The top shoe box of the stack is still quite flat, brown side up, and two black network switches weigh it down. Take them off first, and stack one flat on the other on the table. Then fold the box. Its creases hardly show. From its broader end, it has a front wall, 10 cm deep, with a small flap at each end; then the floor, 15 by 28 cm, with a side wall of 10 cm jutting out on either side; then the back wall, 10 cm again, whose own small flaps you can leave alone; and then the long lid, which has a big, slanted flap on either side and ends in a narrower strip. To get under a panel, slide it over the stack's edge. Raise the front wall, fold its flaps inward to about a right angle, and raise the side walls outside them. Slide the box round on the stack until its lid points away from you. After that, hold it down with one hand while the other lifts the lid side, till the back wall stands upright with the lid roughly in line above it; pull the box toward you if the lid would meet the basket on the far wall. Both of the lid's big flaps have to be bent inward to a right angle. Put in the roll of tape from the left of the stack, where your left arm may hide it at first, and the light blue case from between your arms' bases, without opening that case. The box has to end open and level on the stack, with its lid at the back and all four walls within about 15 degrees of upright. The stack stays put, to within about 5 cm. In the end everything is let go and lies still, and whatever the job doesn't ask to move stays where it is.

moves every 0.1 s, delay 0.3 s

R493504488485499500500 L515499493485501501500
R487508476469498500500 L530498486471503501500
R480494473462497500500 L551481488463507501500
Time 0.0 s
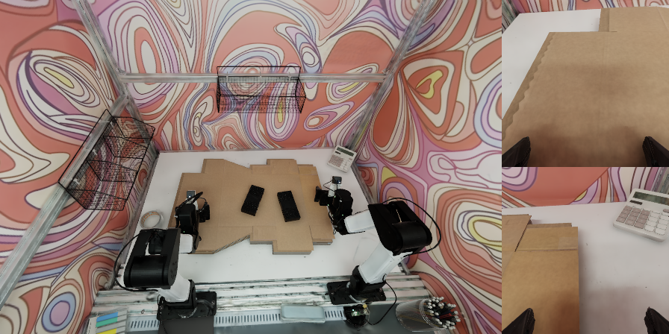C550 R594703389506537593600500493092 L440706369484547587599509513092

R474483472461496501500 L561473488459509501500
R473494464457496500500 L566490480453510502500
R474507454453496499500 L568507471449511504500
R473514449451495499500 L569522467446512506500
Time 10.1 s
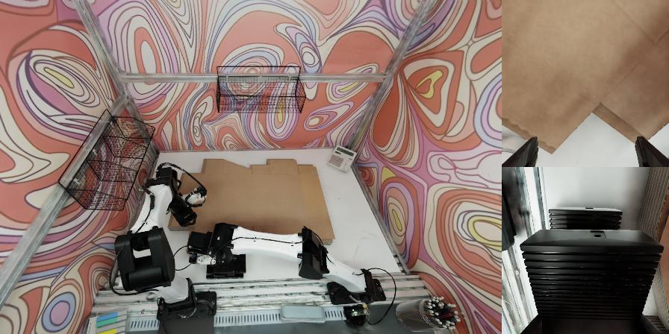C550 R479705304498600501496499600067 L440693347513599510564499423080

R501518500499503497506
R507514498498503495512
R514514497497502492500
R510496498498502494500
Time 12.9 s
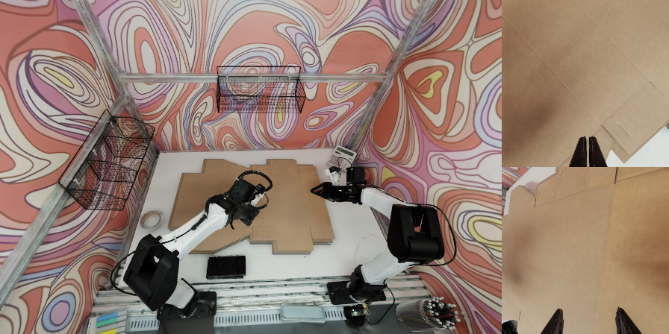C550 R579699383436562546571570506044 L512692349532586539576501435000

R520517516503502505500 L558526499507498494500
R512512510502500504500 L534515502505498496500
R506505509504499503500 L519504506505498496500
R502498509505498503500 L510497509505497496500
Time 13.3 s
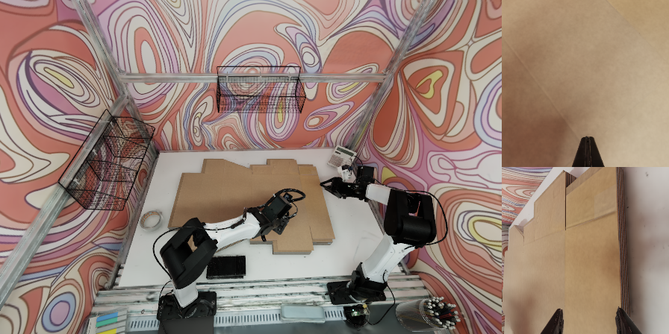C550 R590704391438559552567574496044 L538703347537581545577500437000

R500496510506497503500 L509496510505497496500
R500496509506497503500 L508497509505497497500
R500497509505497503500 L508497508505497497500
R501498508504498502500 L507499507504498497500
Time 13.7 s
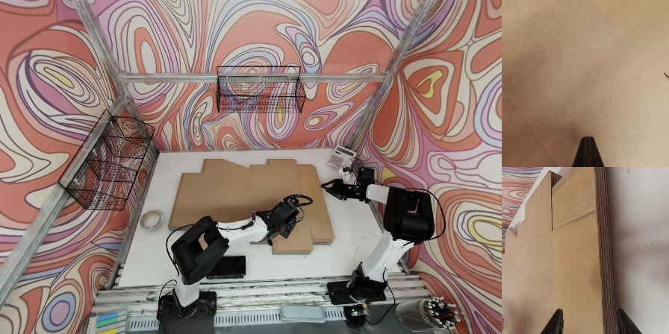C550 R592706391438559552566575495044 L541704346538580546577500437000

R501498506503499501500 L504501505
R500498503 L502501502
hold
L499502499
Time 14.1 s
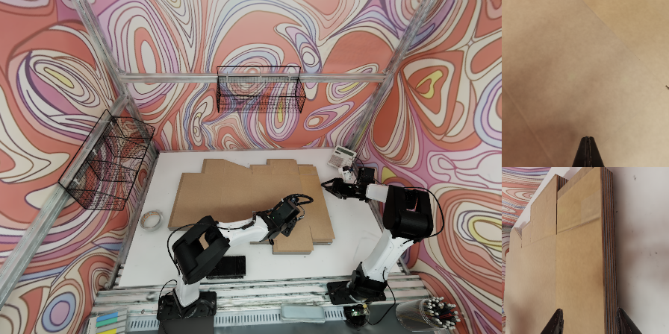C550 R592706393436556553565576498044 L542703349539577550579500439000

L499503498
L498503498
L498503498
L498503498
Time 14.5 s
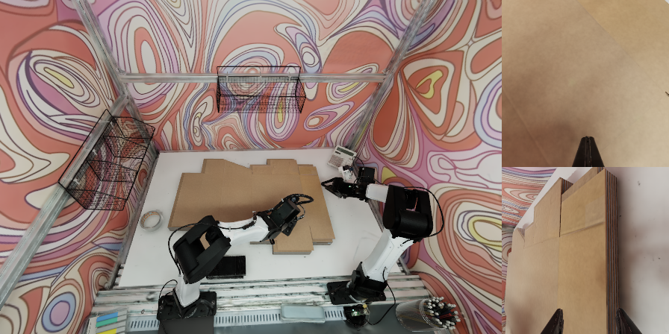C550 R592705393436555553565576499044 L542703349539577551579500439000

L498503498
L498503498
L498503498
R499504502501501500500 L502509501500500499500
R498507505503502499500 L506514503502500497500
R495511505502502499500 L505519502
R492516501499503500500 L502520501501500499500
R486518495496502500500 L501515500
R483517492493501500500 L502513501500500499500
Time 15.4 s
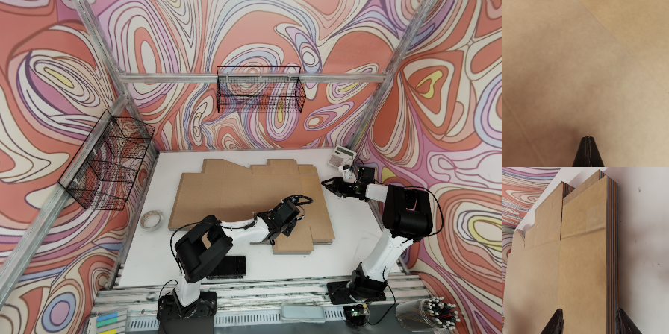C550 R592705395436553556565576502044 L543707350539576551579500439000

R487511488492501498500 L498514498
R493506485490501496500 L496514497498501503500
R498501481488500492495 L494515495497501504500
R499494481488498488495 L494515495497501504500
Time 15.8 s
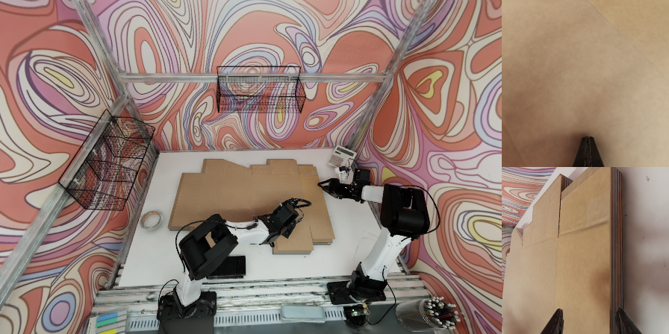C550 R587708394435554554565576501044 L544709350541574553579499439000

R498480486488494481493 L494515495497501504500
R497472489488491476495 L494515495497501504500
R493472486483489473493 L494515494496501505500
R490476481477489471495 L494515494496501505500
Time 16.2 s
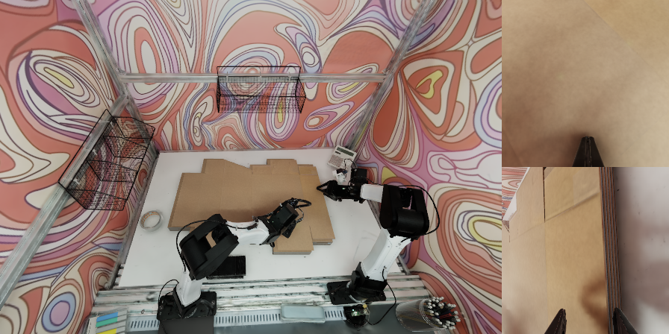C550 R587709391439565546571570494038 L544709350542574553579499439000

R487481477473491470493 L493514494496501505500
R486489474470493468495 L493514494496501504500
R486501475473497467493 L494514494496501504500
R487506479478500466495 L494513493496501504500
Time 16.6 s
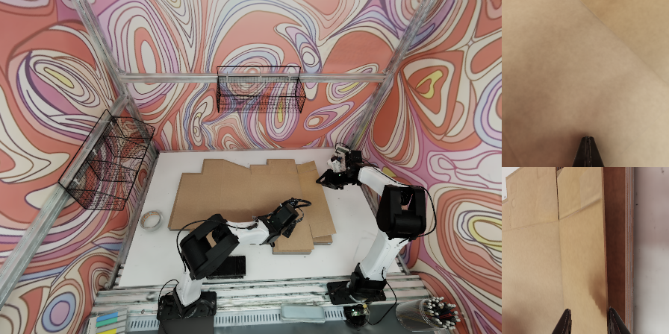C550 R582695394454583533587549497029 L544709351542573554580499440000

R489506483485502468493 L494513493496501504500
R491504489491503470495 L494513493496501504500
R494504490494503476494 L494513493496501504500
R494504492495503481500 L494513493496501504500
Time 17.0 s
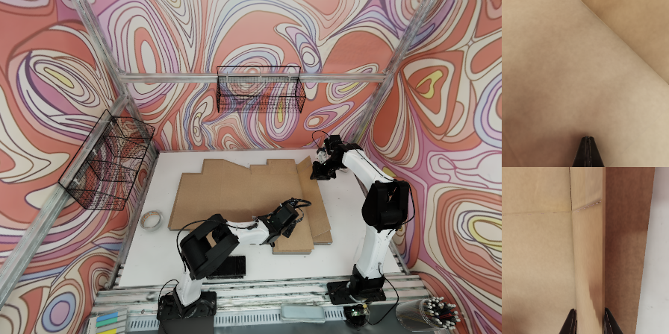C550 R573693394480596518598521499021 L544709351542573554580499440000

R496504493496503487500 L491516492495500506500
R496504494497502491500 L488518491494500507500
R499503494497502494485 L483507486494498508500
R501503494497502496485 L479495481494497509500
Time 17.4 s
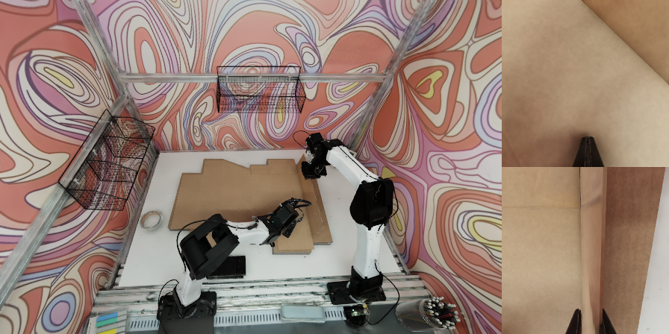C550 R568692394496598517600504501015 L544709351542573554580499440000

R503503491496503497500 L479485475495493507500
R505504489495504496500 L481475471497489505500
R506495488496506496500 L487471464500487501500
R506486487496509497500 L493466461503486497500
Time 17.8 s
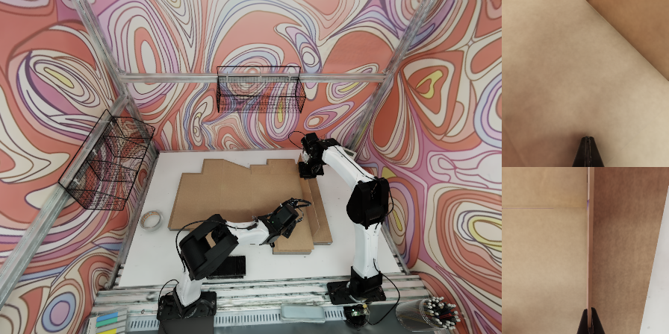C550 R567692394497598517600502502002 L542709348538577552581500441000

R505486485498513497499 L493462457505489494500
R505489484501517498499 L491459454506491492500
R506494475500520498499 L489458458507492491500
R508492467501521498499 L491456463508492490500
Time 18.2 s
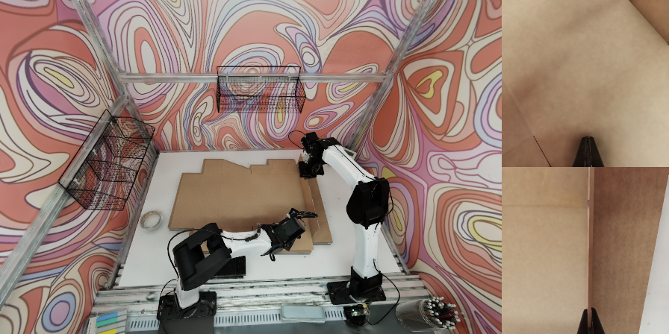C550 R566690394497599517600503499002 L539708332529581551584504446000

R510488462501522497499 L492459472508489490500
R510488460501522497499 L491464478507487490500
R509489462501522496499 L492467484507484491500
R508491462501521496499 L494469486507483491500
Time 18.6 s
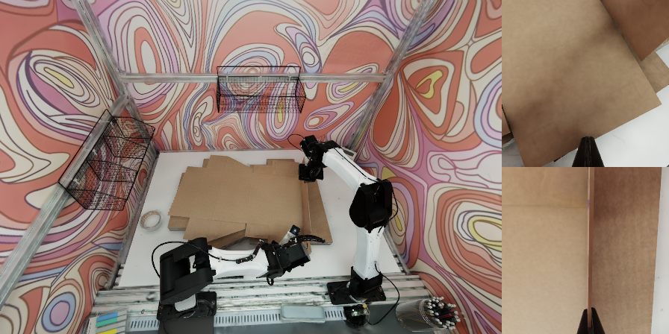C550 R566692386499599515599504484002 L536703315529580553584505446000

R508492466502519497499 L501467486508481491500
R508493469502517497499 L511464486508480490500
R509497475502513496499 L520466487508480490500
R509502480502510495499 L521470488507481491500
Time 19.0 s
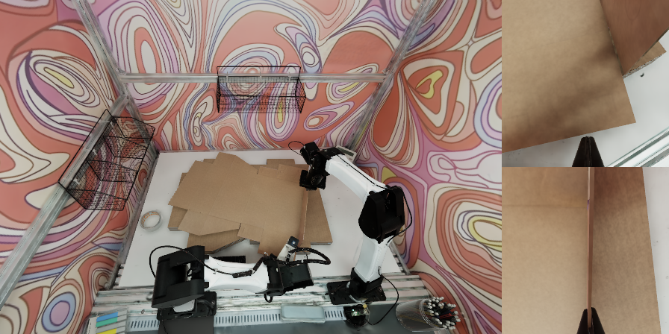C550 R566691375501599514595503470002 L533702306522579557589507455000

R508506484500506493499 L526472492505486491500
R508508487498504492499 L532472495505491490500
R509505488497503492499 L524473500505494491500
R510505489497503493499 L514474503505496492500
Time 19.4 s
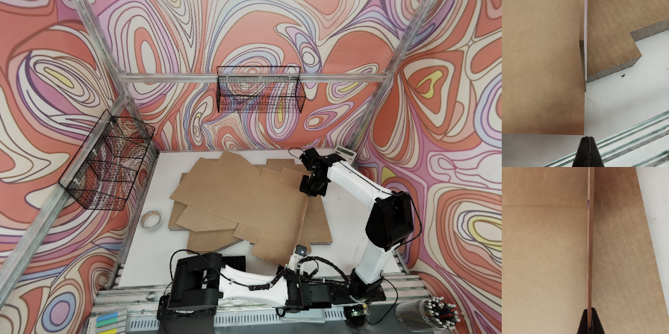C550 R565692370503599515593503463002 L542699299516577562595506469000

R510505489497503493499 L506475505505497493500
R510505489497503494499 L506475505505498493500
R510505489497504494499 L507475505505498492500
R510505489497504494499 L507475505505498492500
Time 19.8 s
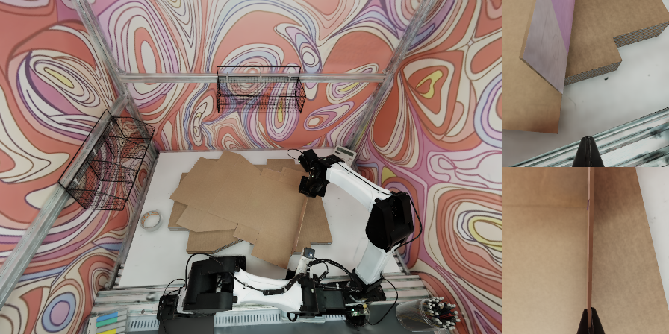C550 R565692370504599515593502463002 L545699298515577563596505472000

R510504490497503494499 L507476504504498493500
R510503491497503495499 L506479503503499494500
R509503491497503496499 L503484502502500495500
R508503491497502497499 L500491501
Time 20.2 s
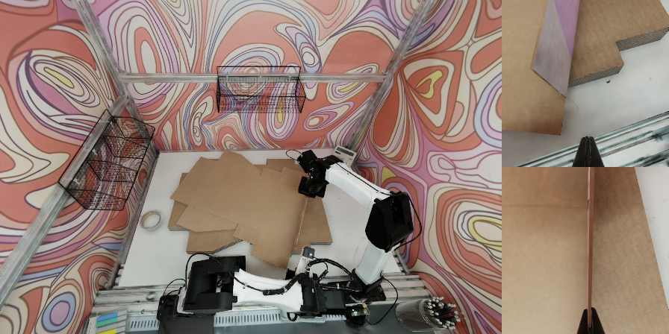C550 R565692370505599516593501463002 L546697299516574565596504473000

R507502492497501497499 L500497500
R506502494497500497499 L500502499
R505502495497500498499 L500505499
R504502496497499498499 L499505499
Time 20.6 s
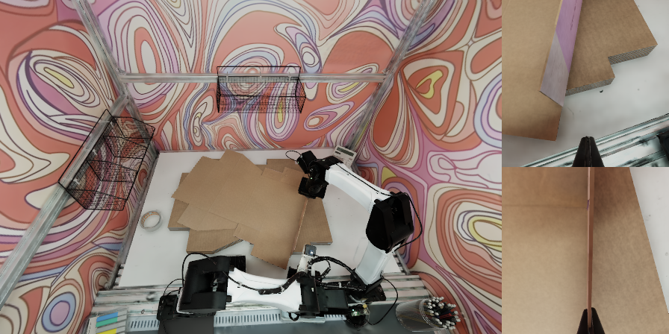C550 R566692369507599516592500461002 L547691300519572567596499474000

R504502496497499498499 L499505499
R504502496497499498499 L499505500
R504502496497499498499 L499504500
R503502496498499498499 L499503500
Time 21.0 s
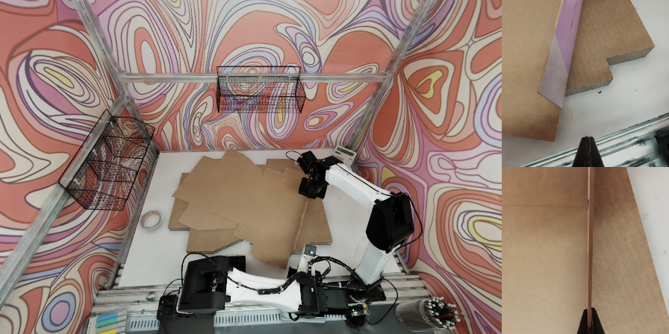C550 R566692369507599515592499460002 L547692300519572567596499473000

R501502498 L499502500
R499502500 L499502500
R498502500
R498502500
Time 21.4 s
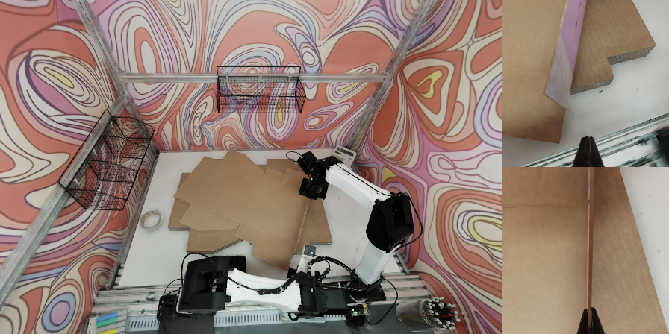C550 R567692368510599514592497460002 L547692300519572567596499473000

R498502500
R498502501
R498502501
R498502501
R498502501
R498502501
R498501501 L509502509499502500500
R498500501 L517503520499505499500
R498500501 L517504529500504498500
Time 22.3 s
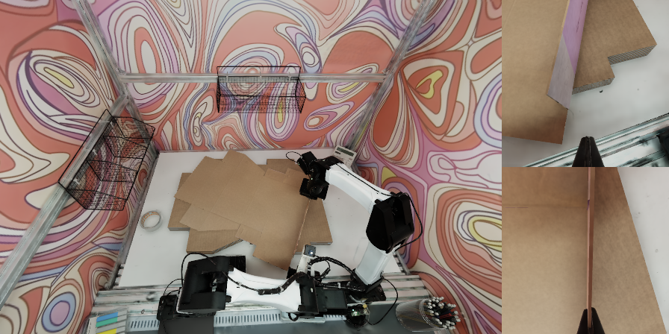C550 R568692368510598514592496460002 L547692300519572567596500473000

R498500501 L514506536500503498500
R498500501 L501506532
R498500501 L492505526500502499500
R498500501 L485500523
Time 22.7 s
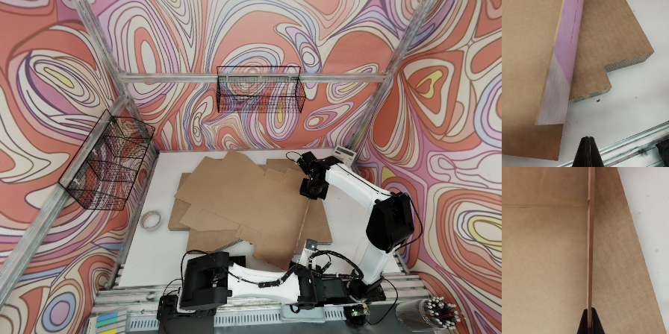C550 R568692368510598514592496460002 L549693308521572566596499471000

R498500501 L485491523501502496500
R498500501 L490486528501502495500
R498500501 L494487533501502495500
R498500501 L499489535501499495500
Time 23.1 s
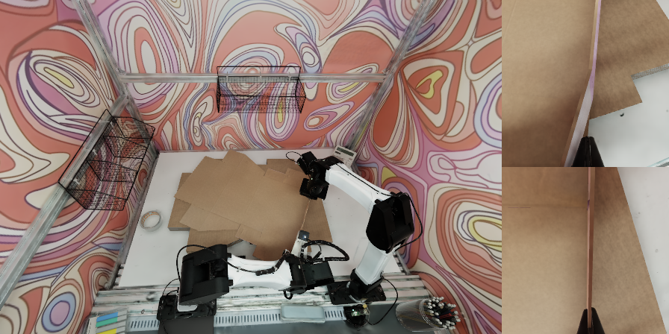C550 R568692368510598514592496460002 L543698315518574565595503470000

R498500501 L502490534502496494500
R498500501 L493494508503494493500
R498500501 L483499483503493491500
R498500501 L472506460504493491500
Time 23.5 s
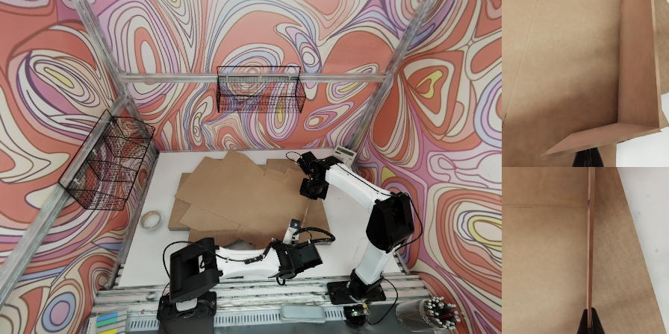C550 R568692368510598514592496460002 L538697325517573566596502472000

R498500501 L469506449505494489500
R498500501 L475510452505496488500
R498500501 L479515459505497488500
R498500501 L491521474504498489500
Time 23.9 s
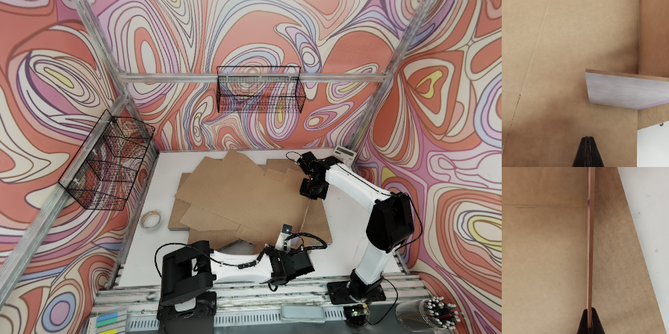C550 R568692368510598514592496460002 L530701314518572567596501473000

R498500501 L502524484503500490500
R498500501 L511521502503501493500
R498500501 L513522513503502498500
R498500501 L508514522503501503500
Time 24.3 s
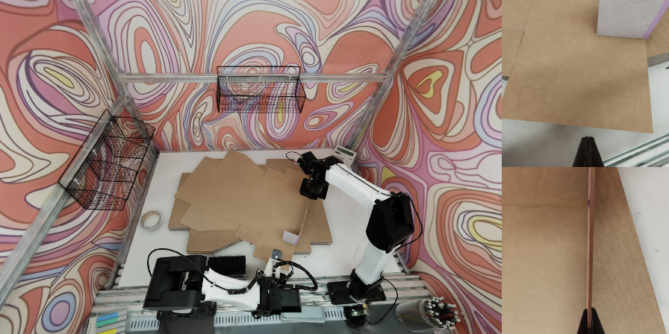C550 R568692368510598514592496460002 L524710301523570567595498468000

R498500501 L502507527502500506500
R498500501 L497491520499500508500
R498500501 L494480513497500509500
R498500501 L502464513497500506500
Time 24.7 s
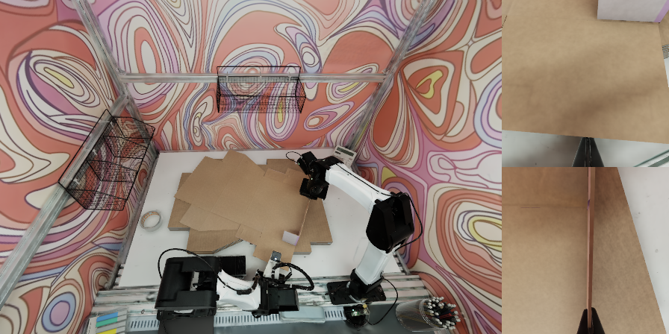C550 R568692368510598514592496460002 L524716306522570568595501469000

R498500500 L510452514496501501500
R497500500 L517451521497501499500
R497500500 L519455524496502498500
R498500500 L521463529496502499500
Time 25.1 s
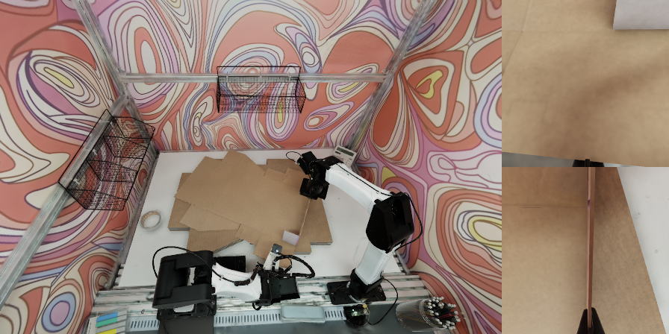C550 R568692368510598514592496461002 L523709310517574565594507468000

R498500500 L523468533496502498500
R498500500 L523474532498501497500
R498500500 L522484529499500497500
R499500498498500501499 L509497522497495500500
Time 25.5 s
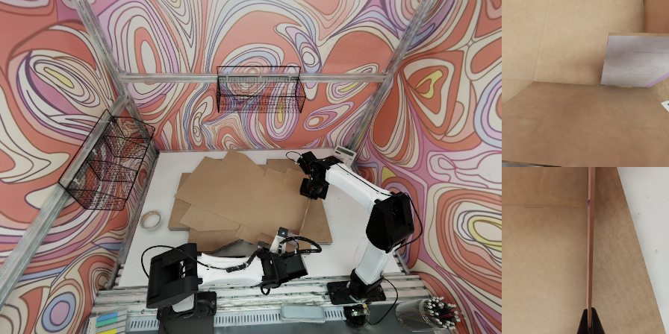C550 R568692368510598514592496461002 L528697319518576563595503468000

R500500495497501500499 L498503519495490502500
R500491491498504500499 L486492495494483500500
R501482487498507501499 L478481471493477498500
R500483481500512502499 L481477463491478496514
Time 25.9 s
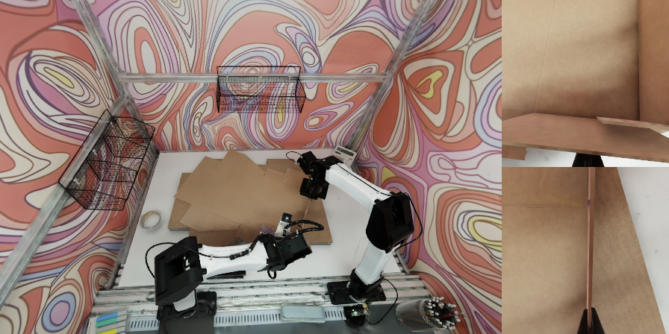C550 R568692368511599514592496461002 L531695327515577561596503472000

R499484477502517503499 L485475464491481494508
R498485469504521503499 L482478475492484493509
R499485461505525503499 L480481479491486493500
R499484456505527503499 L479484479490489495510
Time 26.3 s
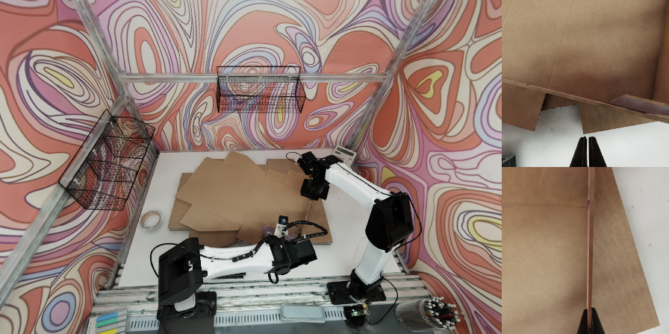C550 R569692365512599510590493457002 L528691317507582556599501486010

R499484456505528503499 L479486478490491496508
R497484457506528503499 L479487478490493497510
R496483459508528503499 L478487479490494497507
R494484462509527503499 L478488480491494498510
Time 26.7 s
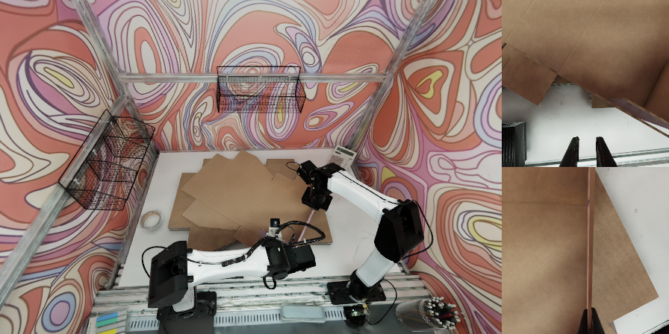C550 R569692350515599504581490443002 L521687312504586550600497498018

R494484464510526504499 L478491481491494499506
R492485472511522505499 L479494482490492501509
R490486479512519506499 L481496484490490501506
R490491490512515506499 L485495488490486501509
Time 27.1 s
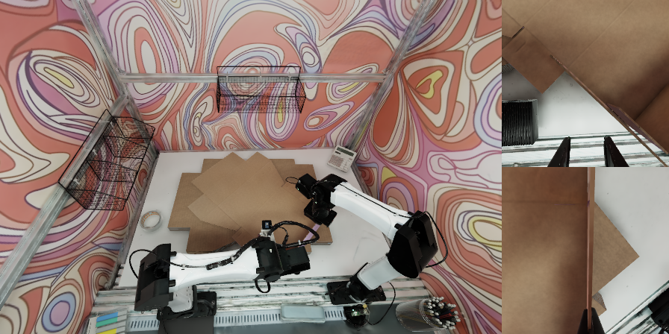C550 R569692335519598499569486429002 L516683307505590544600493502030

R489496497512511507499 L489492490491483500506
R491500504511508506499 L496489494491480499510
R492501509510505505499 L500492496491478501507
R497499505506502502523 L503496499491476502509
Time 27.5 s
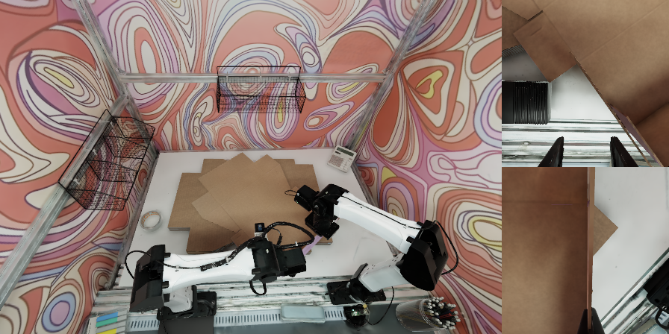C550 R569692326519598498562486423002 L512683303501593537599495512041

R503498499503500499523 L504499500490476503506
R510475507503496500516 L505500501489474503511
R516449517505492502500 L506500502488472503508
R510449529511482506500 L513501506489472502512
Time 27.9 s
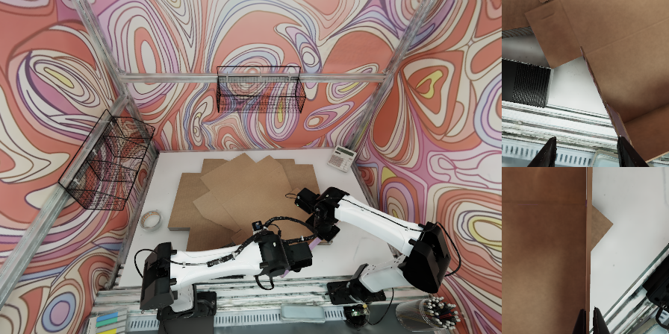C550 R570694324520598496561484423024 L514681303495595529595495531052

R504462532516473509500 L518502509490474501509
R504478525516465508494 L518510508494483499505
R503483525517462509494 L514518507498492498500
R507485527519454510491 L506524502499496498500
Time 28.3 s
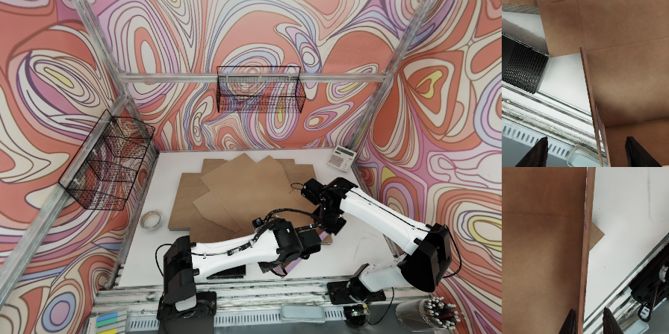C550 R574684328518598498571485431024 L520681307490598519585499553067

R509485529520446512494 L503528501
R512484528520437512493 L499527500498497501500
R513482528521431512495 L497522499498497502500
R512483527521432509500 L496514499498497502500
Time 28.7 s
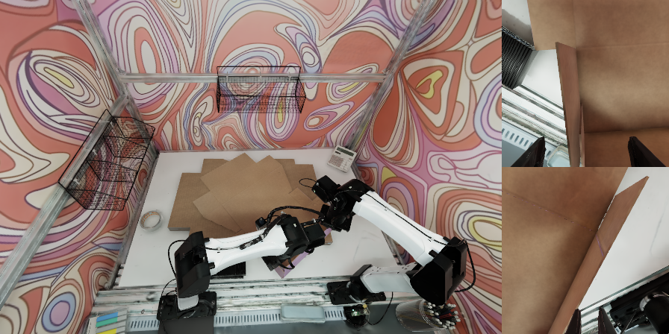C550 R579684330510599506593493465013 L522688308490598517582499558068

R511484526522436507500 L494509498498497503500
R510486526522441505494 L495505499498497503500
R512487526523446504494 L495504499498497503500
R518491525521458502500 L495504499498497503500
